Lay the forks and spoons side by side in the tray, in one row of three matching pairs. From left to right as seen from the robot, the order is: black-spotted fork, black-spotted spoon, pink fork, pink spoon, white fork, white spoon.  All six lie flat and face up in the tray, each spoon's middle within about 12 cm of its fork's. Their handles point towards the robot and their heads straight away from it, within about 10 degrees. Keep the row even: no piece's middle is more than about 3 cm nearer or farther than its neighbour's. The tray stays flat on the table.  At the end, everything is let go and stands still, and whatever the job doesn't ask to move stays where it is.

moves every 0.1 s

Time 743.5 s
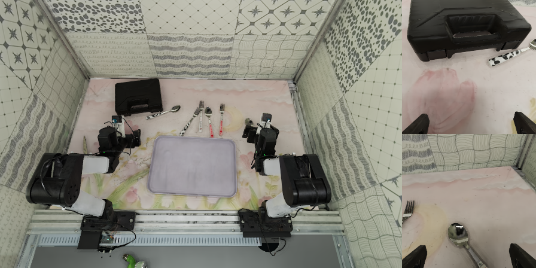C562 R566709374511536593599501488087 L421719370511552585599488494088

L510498500497502501460
L520497501494505503460
L531493502491508505472
L538486505491509506492
L539486504490509507500
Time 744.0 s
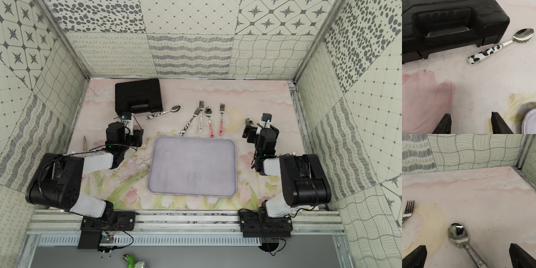C562 R566709374511536593599501488087 L432718371518559579598490486041

L537491501487509508500
L535495498485509509500
L535496497484509510500
L536500495483509510500
L536504493482509511500
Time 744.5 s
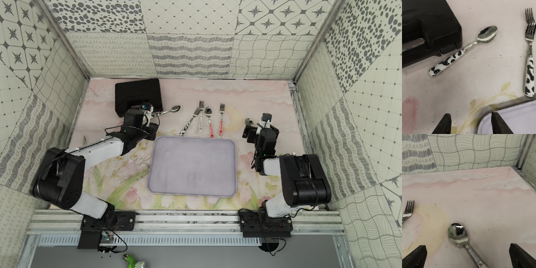C562 R566709374511536593599501488087 L449712373523570568596495472041

L535504493482509511500
L534502493483509511500
L534500493483509510500
L533500493484510510500
L520502492487507508500
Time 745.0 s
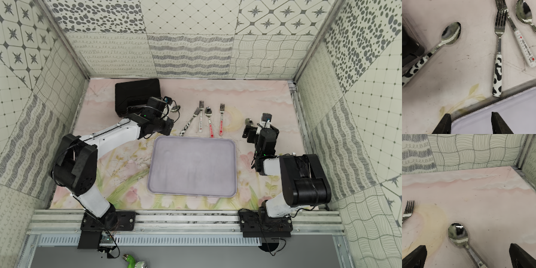C562 R566709374511536593599501488087 L466710374525582552592498460041

L517504491487506508500
L516504491488506508500
L521502494489507507500
L517501493491506506500
L511504493493505505500
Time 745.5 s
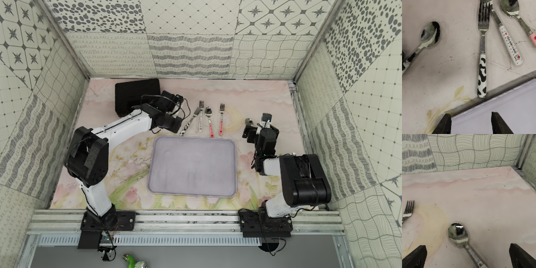C562 R566709374511536593599501488087 L474710374522588542589499455041

L508506495494504504500
L509506497495503503500
L510505499496503503500
L511503500497503502500
L510502500497503502500
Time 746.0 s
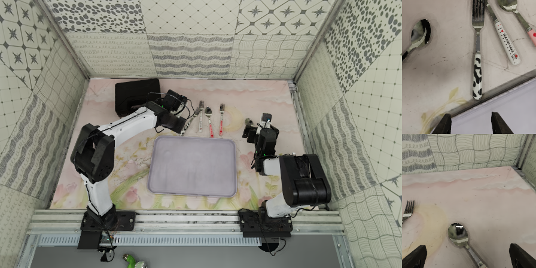C562 R566709374511536593599501488087 L476712374521590538588500453041

L510503500497503502500
L508502499497503502500
L506502498497502501500
L503501497498502501500
L503500497
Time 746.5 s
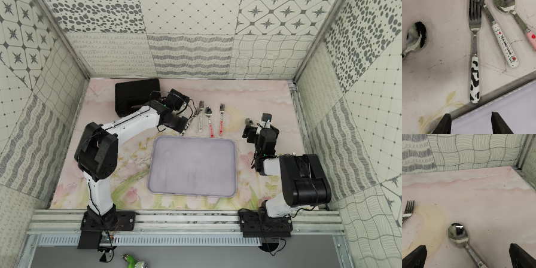C562 R566709374511536593599501488087 L478713375520591537588500452041

L503500497
L503500497
L503500498
L502500498
hold
hold
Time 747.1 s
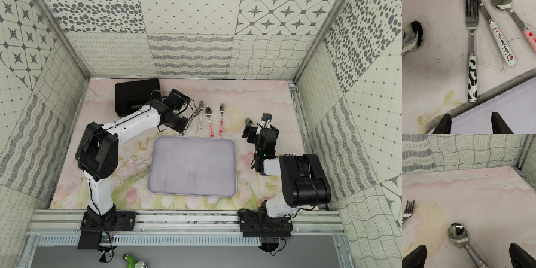C562 R566709374511536593599501488087 L479713374520591536587500451041

hold
hold
hold
L506506508
L511511516501500499500
L516519524502500499500
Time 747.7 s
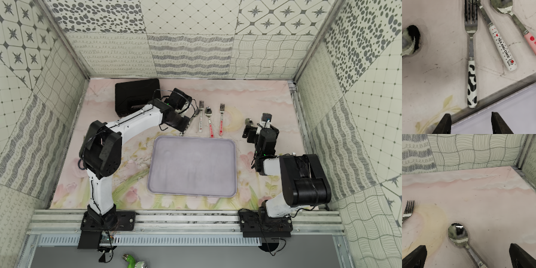C562 R567709374511536593599501488087 L481715377520591535587500451041

L517522527503500498500
L514514522503500498500
L511513519503500498500
L509511516504500498500
L508513515503500498500
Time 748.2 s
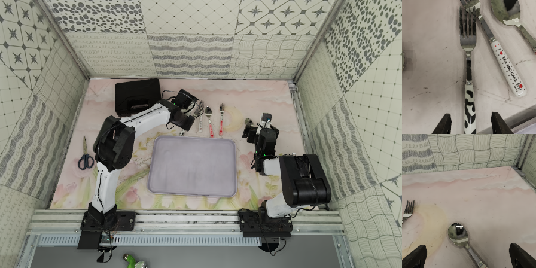C562 R567709374511536593599501488087 L485724383521591536587500450041

L506514513503500498500
L504508510502500498500
L502505509
L501504507502499499500
L500506507501499499500
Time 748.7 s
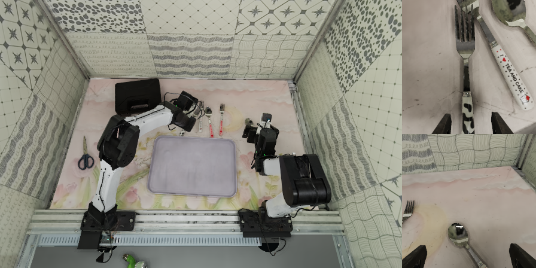C562 R567709374511536593599501488087 L487728384521591536586500449041

L499509506
L499509506500499500500
L499508506
L499506506500499500500
L498503505
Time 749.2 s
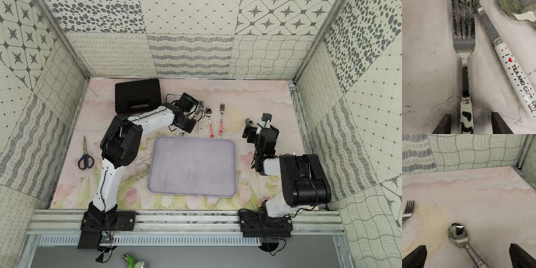C562 R567709374511536593599501488087 L487731385520592534586500449041

L498500505
L498500504
L497500504
L497500504
L498500503
L500500502
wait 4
L499500501500500500460
L498500502500500500460
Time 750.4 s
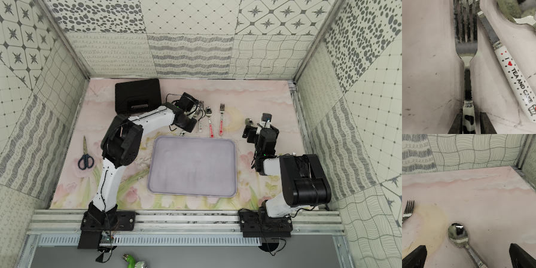C562 R567709374511536593599501488087 L487731385521591535586500449015

L497500502500500500483
L497500502500500500489
L498500501500500500489
L499500500500500500489
L499499502
L499498504
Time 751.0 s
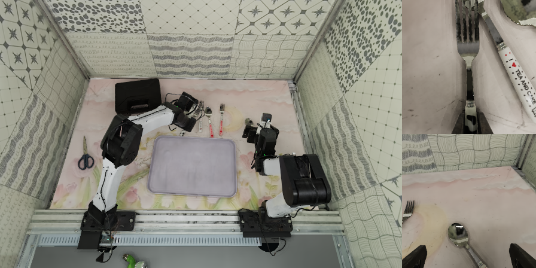C562 R567709374511536593599501488087 L487731386521591535586500450012

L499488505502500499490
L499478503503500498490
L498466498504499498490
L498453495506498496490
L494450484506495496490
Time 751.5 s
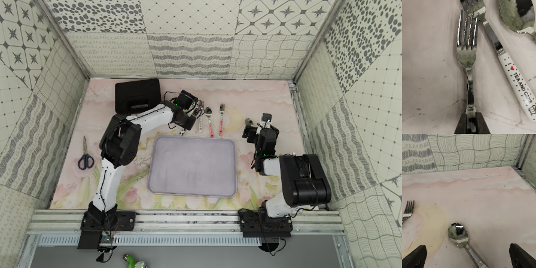C562 R567709374511536593599501488087 L486727387522590537587499450004

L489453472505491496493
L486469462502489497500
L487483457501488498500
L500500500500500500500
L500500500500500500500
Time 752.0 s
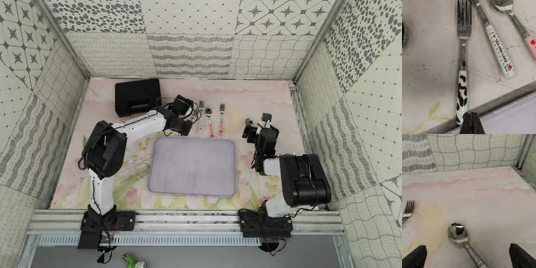C562 R567709374511536593599501488087 L484719377522589539589497455000

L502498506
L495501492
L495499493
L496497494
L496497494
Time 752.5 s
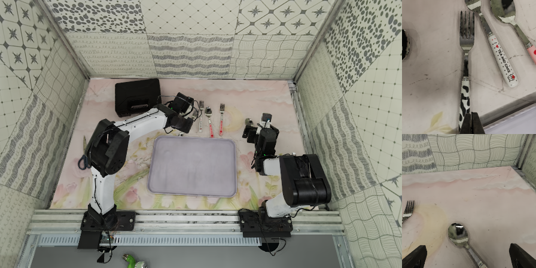C562 R567709374511536593599501488087 L484720379522589539590497456000

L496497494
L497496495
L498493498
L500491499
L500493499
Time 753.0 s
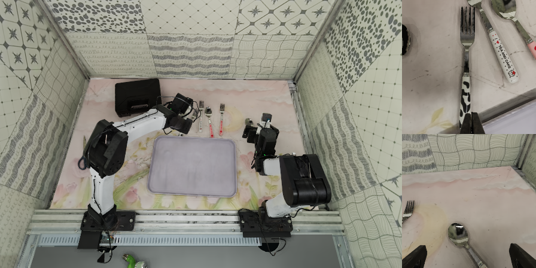C562 R567709374511536593599501488087 L483719378522589540590497456000

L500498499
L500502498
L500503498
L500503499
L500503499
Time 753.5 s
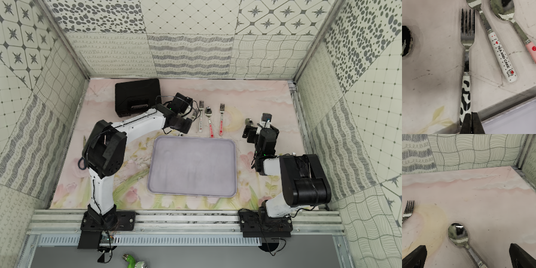C562 R567709374511536593599501488087 L483719377522589539590497456000

L501502499
L501502502500500500540
L501502504500500500540
L501508509500501501524
L500514513500502502500
L500522514499503502500
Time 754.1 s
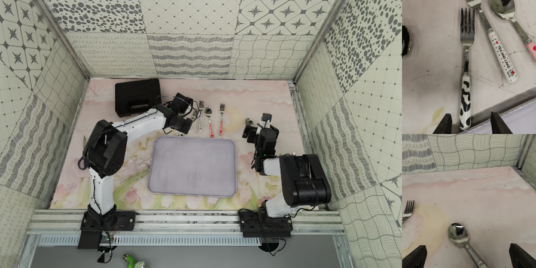C562 R567709374511536593599501488087 L483720378522590539589498455040

L501526513499503503500
L501525511499503503500
L502520511
L503513512
L503511512501501500500
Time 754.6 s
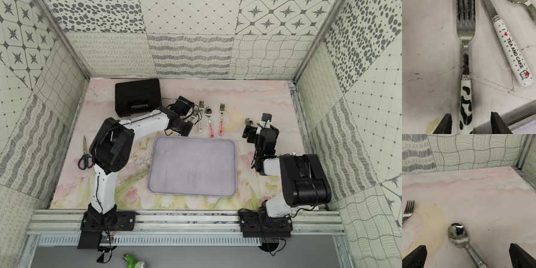C562 R567709374511536593599501488087 L483727378520591536588500453040

L502512511
L501515510500501501500
L501516509
L501515509499501501500
L501512510
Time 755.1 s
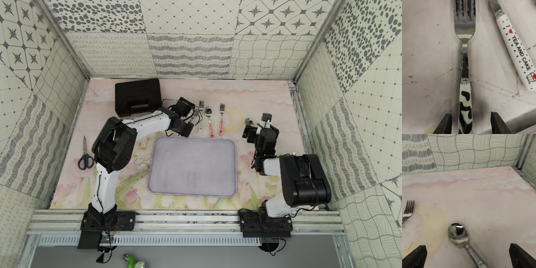C562 R567709374511536593599501488087 L483730378519592535588500453040

L501509510
L500507508
L500506507
L500507507
L500506506
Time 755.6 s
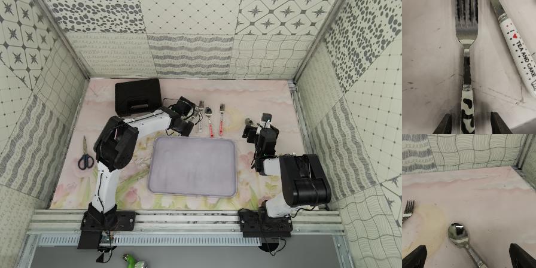C562 R567709374511536593599501488087 L483731380519592535588500452040

L500505503
L501501502
hold
hold
hold
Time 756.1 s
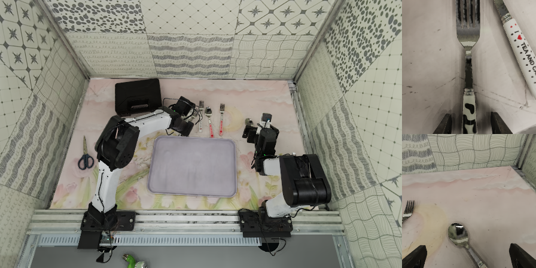C562 R567709374511536593599501488087 L483732381519592535588500452040

hold
L500502500
L500504500
L500505500500500500461
L499506499500500500461
L499506498499500500484
L498506497499500501488
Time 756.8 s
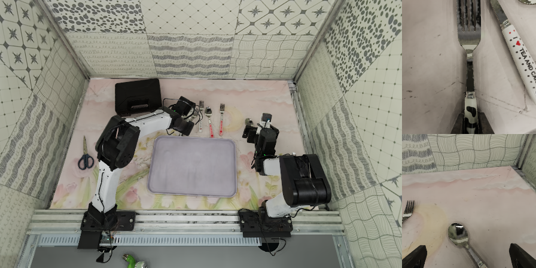C562 R567709374511536593599501488087 L484732382520591536588500452014

L498506496499500501488
L497506496499500501488
L497506496
L497506496
L497506495
L497506495
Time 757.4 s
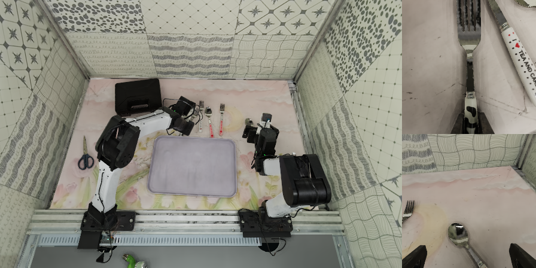C562 R567709374511536593599501488087 L484732382520591537588500452014

L497506495
L496506495
L496506495
L496506495
L496502500
L496498506
L497497511
L497496516
L497489514
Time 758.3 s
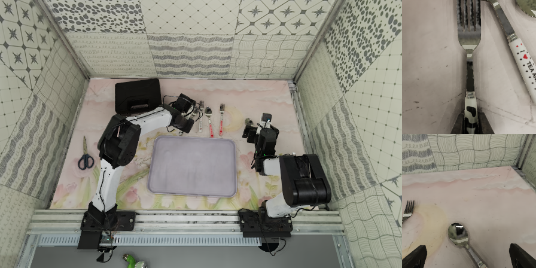C562 R567709374511536593599501488087 L484732386520591536588500452014

L498482510
L499473505500500500490
L501465503503500498490
L499460495504499497490
L497453488505497496490
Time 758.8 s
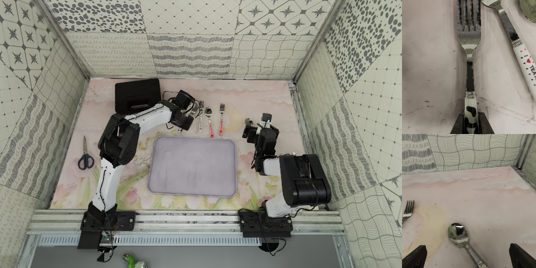C562 R567709374511536593599501488087 L482729386518592535588501452014

L494452477506493495490
L492457470506490495490
L493468465505489495490
L494476465505488495490
L493479468506486495490
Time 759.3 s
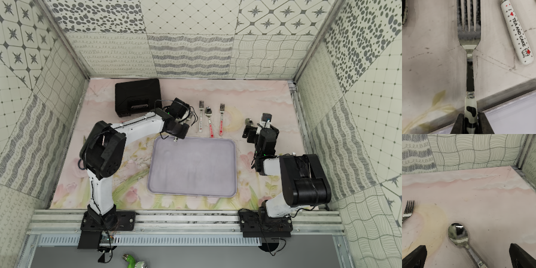C562 R567709374511536593599501488087 L478724370517592535591499459014

L492478469506485495490
L493477471507485495490
L492477471508485494490
L491479470507485495490
L490481469507485495490
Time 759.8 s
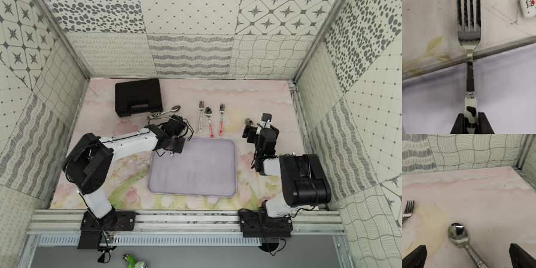C562 R567709374511536593599501488087 L474723354513592537596498471014

L491482470507485495490
L490483469506484495490
L489484469506484495490
L489486469506484495490
L487490467505484496490
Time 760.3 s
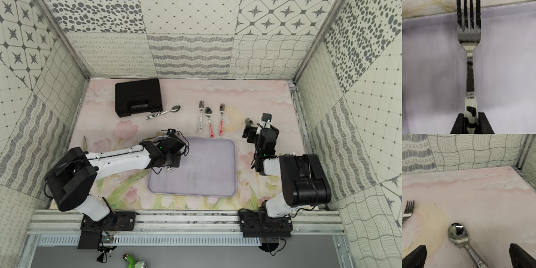C562 R567709374511536593599501488087 L470723338511591541599495484014

L487493469505484496490
L488493480505486497490
L489497487504487499490
L491500491504489500490
L491502491503491501490
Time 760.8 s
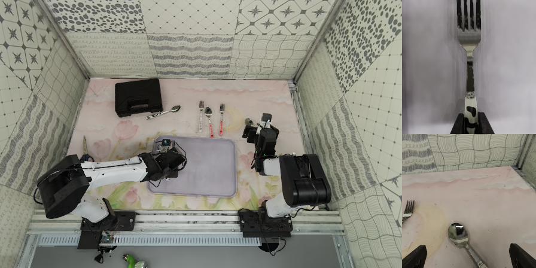C562 R567709374511536593599501488087 L468726328508590542600494494014

L491503491503492501490
L494499497503493500490
L495500500503495501490
L497501503502496502490
L496503503502497504490
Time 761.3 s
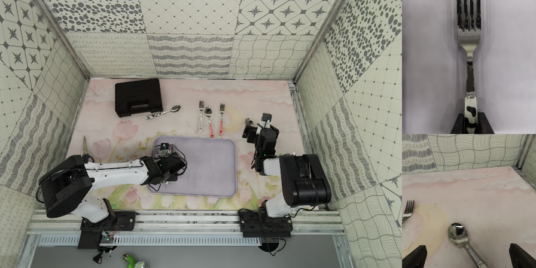C562 R567709374511536593599501488087 L466729326505591541600496498014

L496504502501497504490
L498502504502497504490
L499500504502498503490
L500497504502498502490
L500496502
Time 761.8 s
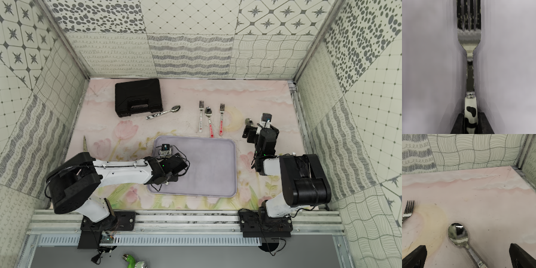C562 R567709374511536593599501488087 L466731326501591541600499499014

L499496502
L499496502
L499496501
L499496501
L499496501
L499496501
L499497501
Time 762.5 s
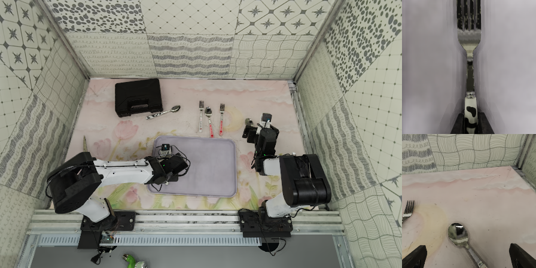C562 R567709374511536593599501488087 L466731326500591540600500500014

L500497502
L501497502
L502497502
L501498502
L501498501
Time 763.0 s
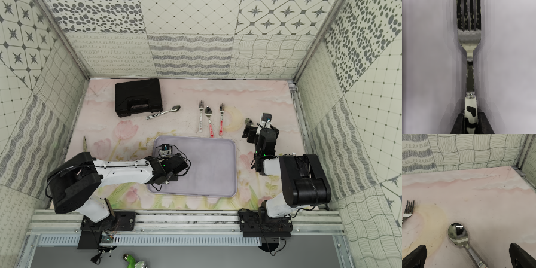C562 R567709374511536593599501488087 L466731326499591541600500501014

hold
hold
L501499501501500500516
L501499501501500500516
L501499501500500500513
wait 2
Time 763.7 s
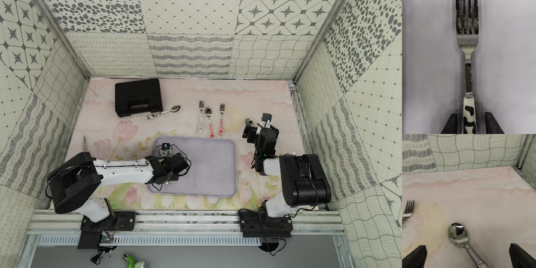C562 R567709374511536593599501488087 L466730327500591542600500501028

L499501499
L499491499502500496500
L499480499504500492500
L495472508505506494500
L489471516504513498500
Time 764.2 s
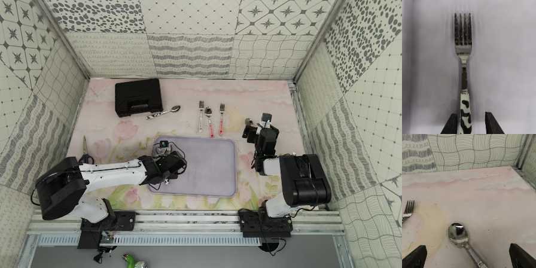C562 R567709374511536593599501488087 L467723329507588547600493499028

L483481525502520504500
L481489530501525508500
L485493533501529508500
L491493535502532507500
L495491539503533505500
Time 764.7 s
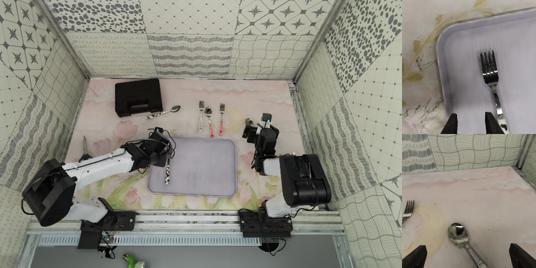C562 R567709374511536593599501488087 L456719342508588546597503477028

L497492540503534504500
L497495540503535504500
L497496540503535504500
L497495540504535504500
L498494541504535503500
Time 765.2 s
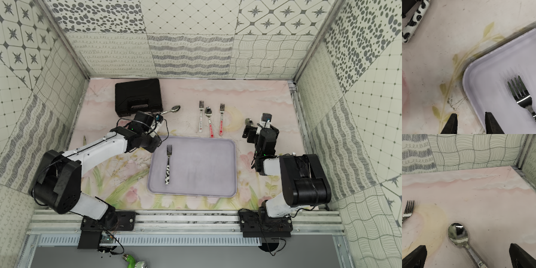C562 R567709374511536593599501488087 L449716359515589544585511448028

L497494540504534503500
L496496539504534504500
L495497537503534504500
L494499535503534504500
L499500522502526502500
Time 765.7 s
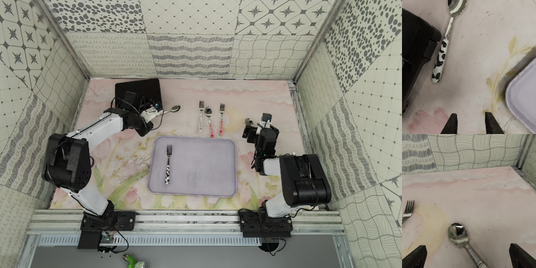C562 R567709374511536593599501488087 L443714376522588542563520425028

L500502518501524501500
L501503516500523501500
L501503520500522500500
L501504514500517499500
L502506509499512498500
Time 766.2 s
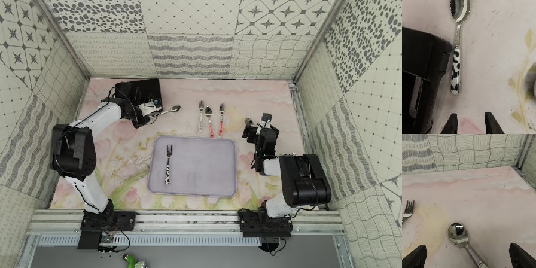C562 R567709374511536593599501488087 L440714384525589538545524414028

L505507508499509497500
L506508510499507496500
L505507510500506496500
L504507509500505496500
L504506509500505496500
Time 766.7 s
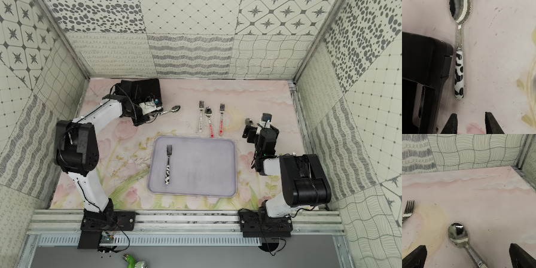C562 R567709374511536593599501488087 L440716387526589537540524412028

L505506510500505495500
L505506509499505495500
L505505506499504495500
L505504503499504496500
L506503501499503496500
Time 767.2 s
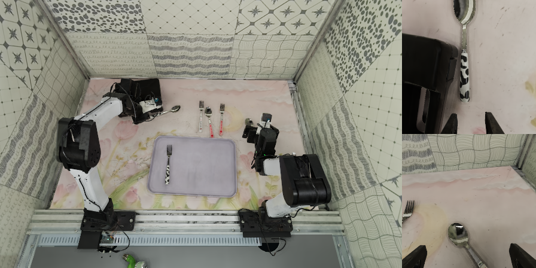C562 R567709374511536593599501488087 L439717390526590536539524411028

L506503501500503495500
L506503501500503495500
L506503501500503495500
L505504501500503496500
L504503501500502497500
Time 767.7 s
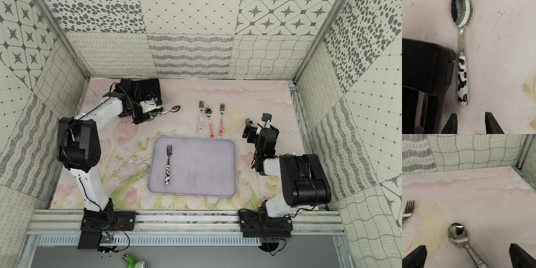C562 R567709374511536593599501488087 L441717390529589535538523410028

L502502501
hold
hold
hold
hold
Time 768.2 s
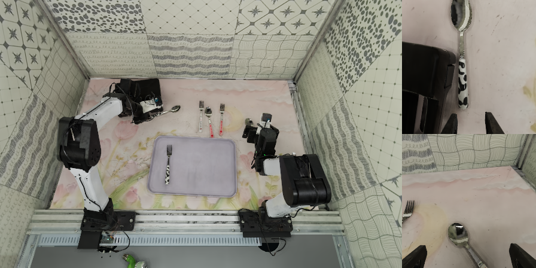C562 R567709374511536593599501488087 L441717390531588535537523410028

hold
L499508502
L498514505499501501500
L498521508
L498522510
L499515511
L500508512503501500500
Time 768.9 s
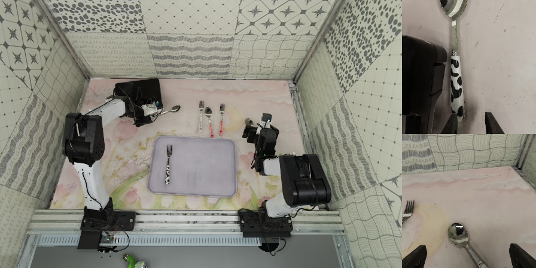C562 R567709374511536593599501488087 L440727391530590532537520409028

L500503513504501500500
L500503512503501500500
L500503511
L500502508
L500502507
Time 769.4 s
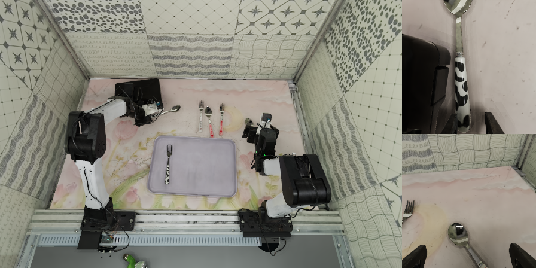C562 R567709374511536593599501488087 L440730394530589533536521409028

L500502507
L500503507
L500501507
L501500505
L501499503
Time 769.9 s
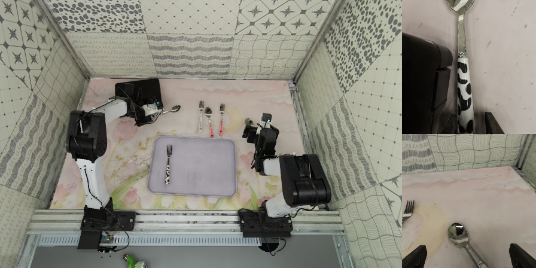C562 R567709374511536593599501488087 L440731395531589533536522409028

L501498503
L501497503
L501497503
L501498503
hold
hold
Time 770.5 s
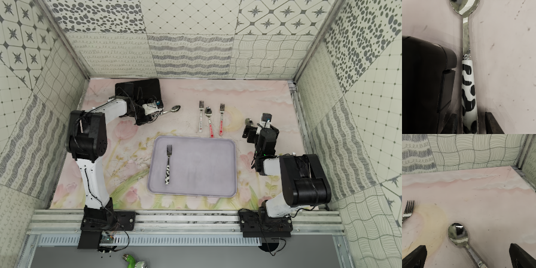C562 R567709374511536593599501488087 L440730396531589534536523409028

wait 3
L501501499495498497500
L501503498490497495500
L502504495486495494500
L502507488483492493500
L501506486486493495500
